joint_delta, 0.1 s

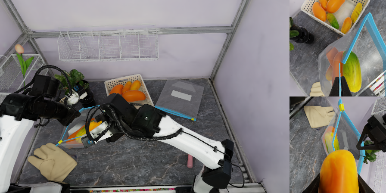R joints 65 94 107 -54 -3 -66, 185 102 329, 28 71 -65, 63 37 68, 54. L joints -14 75 98 -83 9 26, 260 214 305, 42 -27 -87, -66 -75 -9, 1. Camera -121 -60 875, 63 -1 -77, -3 -100 -1

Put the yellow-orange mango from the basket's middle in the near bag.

R500505508493498500495 L500500500500500500499
